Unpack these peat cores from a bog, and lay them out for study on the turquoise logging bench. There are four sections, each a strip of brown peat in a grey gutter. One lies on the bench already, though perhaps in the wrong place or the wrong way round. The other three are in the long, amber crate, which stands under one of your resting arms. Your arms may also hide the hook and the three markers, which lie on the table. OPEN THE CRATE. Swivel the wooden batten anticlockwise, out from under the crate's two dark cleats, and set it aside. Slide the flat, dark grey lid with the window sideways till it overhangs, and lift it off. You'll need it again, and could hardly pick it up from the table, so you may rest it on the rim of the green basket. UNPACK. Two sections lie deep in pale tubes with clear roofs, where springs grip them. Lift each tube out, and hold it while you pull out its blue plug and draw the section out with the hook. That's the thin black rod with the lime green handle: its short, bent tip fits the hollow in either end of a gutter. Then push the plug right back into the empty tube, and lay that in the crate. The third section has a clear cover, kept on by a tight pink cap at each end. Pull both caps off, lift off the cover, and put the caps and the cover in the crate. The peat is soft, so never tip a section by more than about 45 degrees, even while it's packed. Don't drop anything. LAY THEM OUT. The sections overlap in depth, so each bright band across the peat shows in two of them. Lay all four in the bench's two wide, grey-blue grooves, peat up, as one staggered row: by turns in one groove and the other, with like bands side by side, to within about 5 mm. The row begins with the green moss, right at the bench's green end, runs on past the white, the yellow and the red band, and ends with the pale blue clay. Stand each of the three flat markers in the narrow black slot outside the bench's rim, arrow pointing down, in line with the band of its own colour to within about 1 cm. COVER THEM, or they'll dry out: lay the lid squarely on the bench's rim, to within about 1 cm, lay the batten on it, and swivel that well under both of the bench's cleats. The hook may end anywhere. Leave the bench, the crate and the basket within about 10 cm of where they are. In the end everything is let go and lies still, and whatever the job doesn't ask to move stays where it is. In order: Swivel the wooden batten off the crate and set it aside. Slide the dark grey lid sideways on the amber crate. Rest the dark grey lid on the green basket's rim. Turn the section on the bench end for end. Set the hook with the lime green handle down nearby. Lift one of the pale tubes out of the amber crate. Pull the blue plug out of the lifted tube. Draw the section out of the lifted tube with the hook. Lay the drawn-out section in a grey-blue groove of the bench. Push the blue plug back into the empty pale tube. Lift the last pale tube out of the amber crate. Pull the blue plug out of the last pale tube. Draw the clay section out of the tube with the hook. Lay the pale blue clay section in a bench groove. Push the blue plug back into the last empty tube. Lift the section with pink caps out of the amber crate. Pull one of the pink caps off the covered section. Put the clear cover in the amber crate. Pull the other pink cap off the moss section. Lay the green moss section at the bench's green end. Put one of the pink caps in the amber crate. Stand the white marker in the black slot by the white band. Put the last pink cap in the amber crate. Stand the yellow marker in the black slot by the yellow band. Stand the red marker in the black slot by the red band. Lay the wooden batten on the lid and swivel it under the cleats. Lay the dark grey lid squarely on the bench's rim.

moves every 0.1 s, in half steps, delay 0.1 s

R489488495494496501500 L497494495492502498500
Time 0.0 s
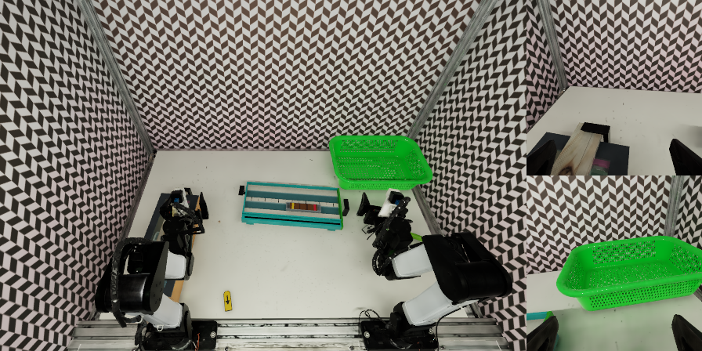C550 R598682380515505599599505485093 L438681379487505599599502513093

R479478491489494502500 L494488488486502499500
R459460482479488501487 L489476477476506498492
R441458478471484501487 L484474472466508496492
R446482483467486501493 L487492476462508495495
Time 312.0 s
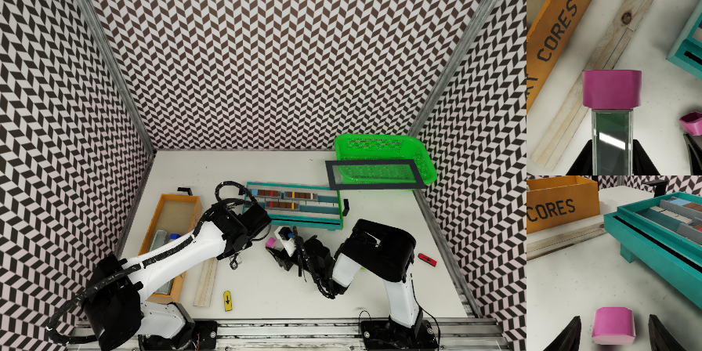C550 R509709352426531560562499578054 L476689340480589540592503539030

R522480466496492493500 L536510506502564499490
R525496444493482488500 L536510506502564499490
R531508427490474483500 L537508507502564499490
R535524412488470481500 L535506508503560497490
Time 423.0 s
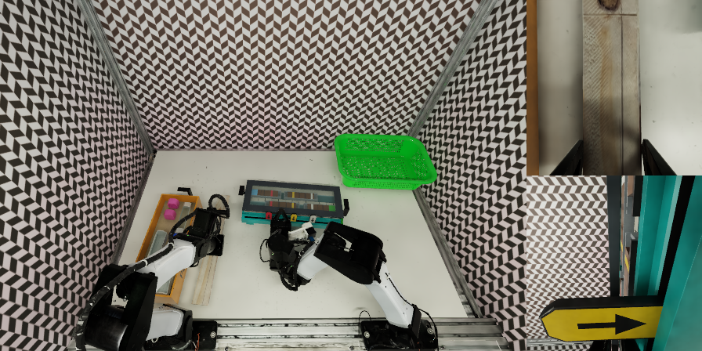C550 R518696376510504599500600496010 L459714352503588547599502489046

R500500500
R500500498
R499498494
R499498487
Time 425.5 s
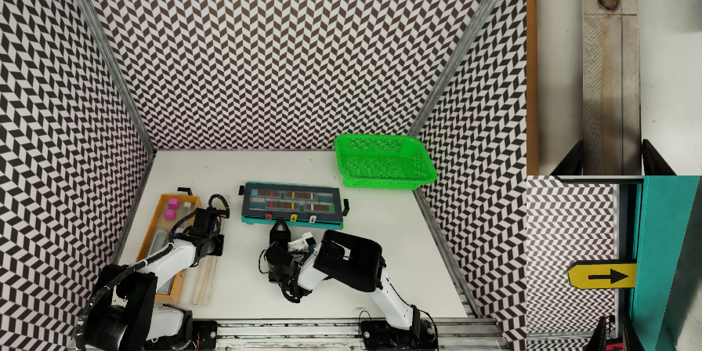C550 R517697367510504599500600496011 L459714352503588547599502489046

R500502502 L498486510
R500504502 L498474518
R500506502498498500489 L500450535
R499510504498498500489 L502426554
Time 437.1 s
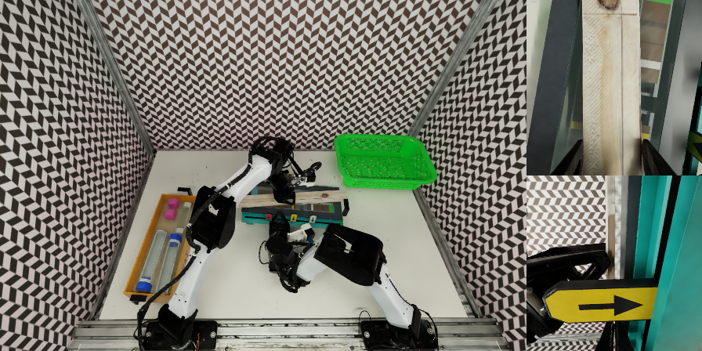C550 R516697375508505600501600495000 L527697386545590501505499400046

R519562498484500472500 L506508512505536495490
R519562498484498472500 L506508520509532496490
R519562496484498472500 L506510526514528495490
R519562496484498472500 L507510532518524494490
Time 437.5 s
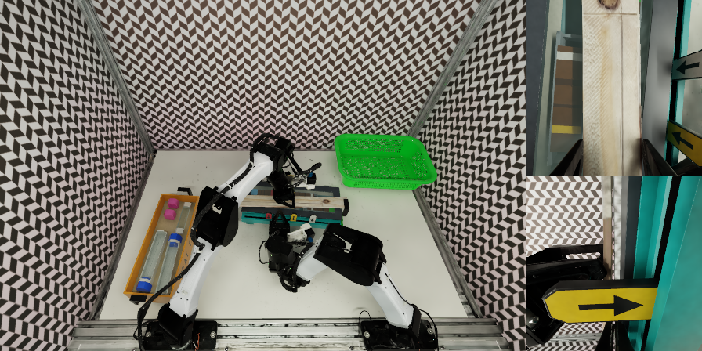C550 R516697375509505600501600495000 L527696383544589492497493400047

R519562496484500472500 L508510535520522492490
R519562496484500472500 L508510535520522492490
R519562496484500472500 L508510535520522492490
R520562494484498472500 L506510534520520492490
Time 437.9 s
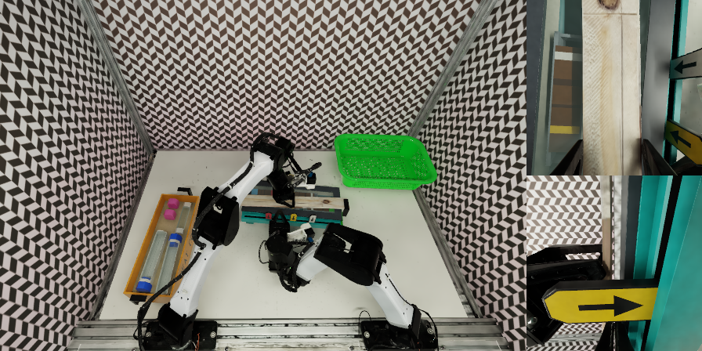C550 R516697375508505600501600495000 L527696383544589491496492400047

R520562492484498472500 L507510530520520494490
R520562492484500472500 L507510530520518494490
R521562490484500472500 L507510530520518494490
R521562490484500472500 L507510530520518494490
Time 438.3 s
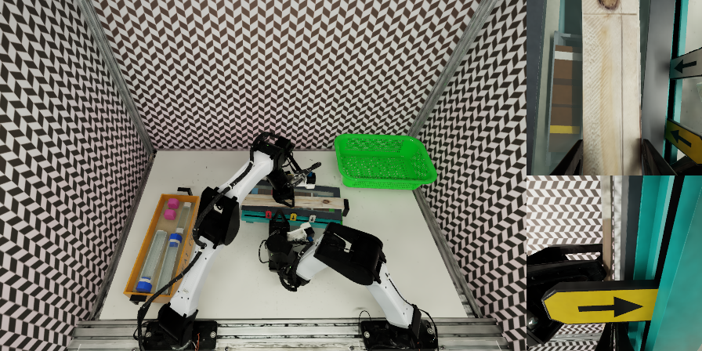C550 R516697375508505600501600495000 L527696383544589491495492400047

R521562490484500472500 L507510530520518494490
R521562490484500472500 L507510524520514494490
R521562490484500472500 L506510520520510494490
R521562490484500472500 L505510515520506494490
R521562490484500472500 L503504503515498495490
R521562490484500472500 L502500492506492499490
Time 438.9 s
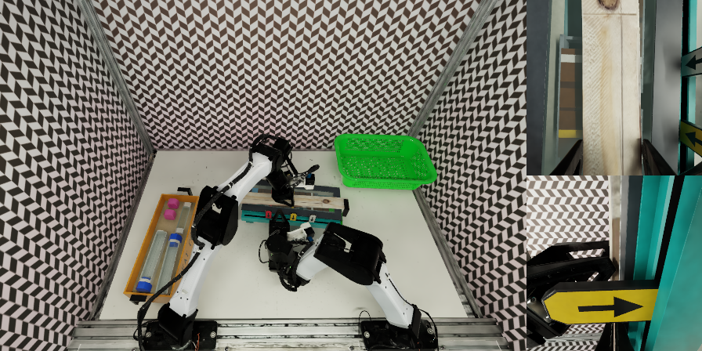C550 R516697375508505600501600495000 L527698386547588495491499400047

R521562490484500472500 L501500488502488499490
R521562490484500472500 L502502482498486500490
R521562490484500472500 L501504480496484499490
R521562490484500472500 L501506478492484500490
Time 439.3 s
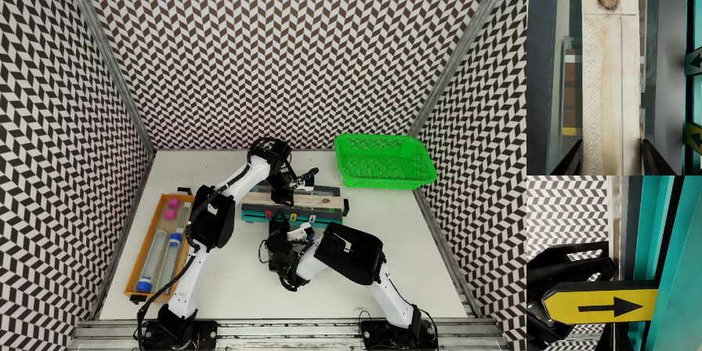C550 R516697375508505600501600495000 L527698386548588501492506401047

R521562490484500472500 L499506477488484499490
R521562490484500472500 L500506475485486501490
R521562490484500472500 L500506475484488500490
R521562490484500472500 L500506473484488500490
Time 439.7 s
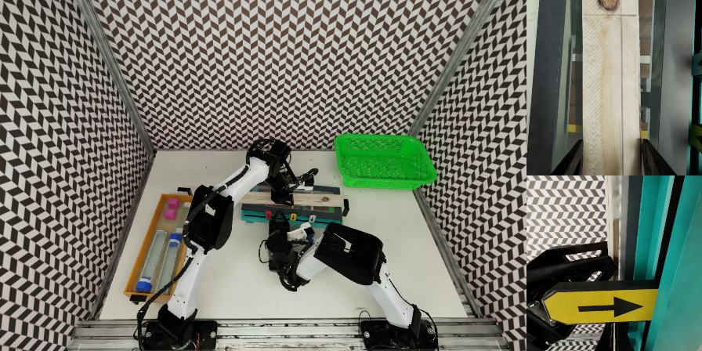C550 R516697375508505600501600495000 L527698387548587505494509401046

R521562490484500472500 L500506473484488500490
R521562490484500472500 L500508473484488500490
R521562490484500472500 L500506475483490502490
R521562490484500472500 L501506480485494503490
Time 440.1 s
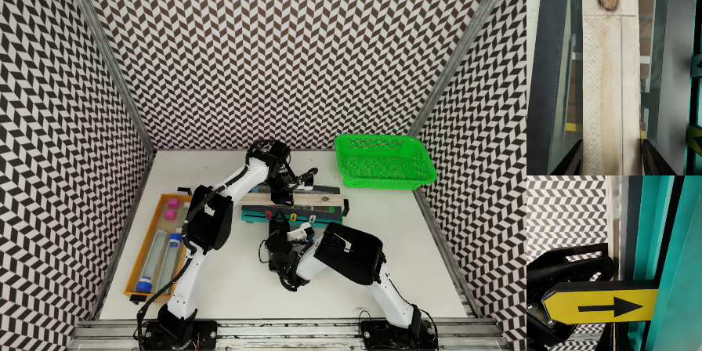C550 R516697375508505600501600495000 L526698386549587505497507400046

R521562490484500472500 L500506482489496502490
R521562490484500472500 L501504488493500503490
R521562490484500472500 L502504492
R521562490484500472500 L501502494
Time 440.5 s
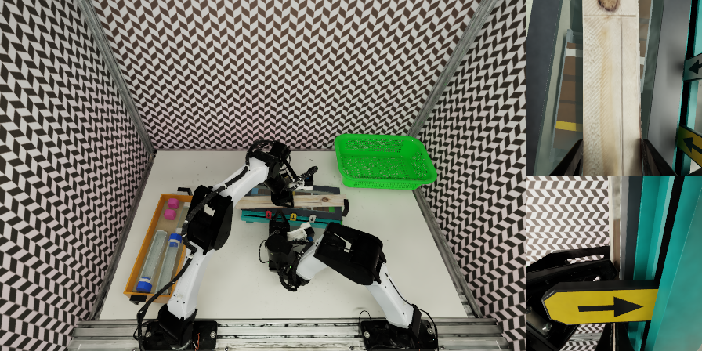C550 R516697375508505600501600495000 L526698384549587502501502400046

R521562490484500472500 L503502497
R521562490484500472500 L502502499
R521562490484500472500
R521562490484500472500 L501502506
R521562490484500472500 L500502510
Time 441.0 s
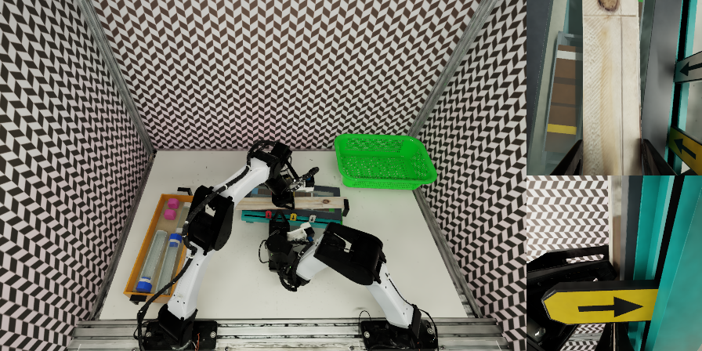C550 R516697375508505600501600495000 L527698383548588500500500400046

R521562490484500472500 L498502510
R521562490484500472500 L498504508
R521562490484500472500 L496504507
R521562490484500472500 L496504507502502499490
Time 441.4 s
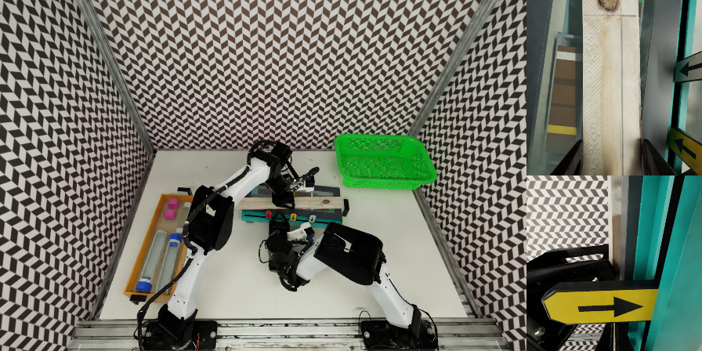C550 R516697375508505600501600495000 L527698383548588500499500400046

R521562490484500472500 L496504507
R521562490484500472500 L498504510502504499490
R521562490484500472500 L500502510
R521562490484500472500 L502502511500506498490
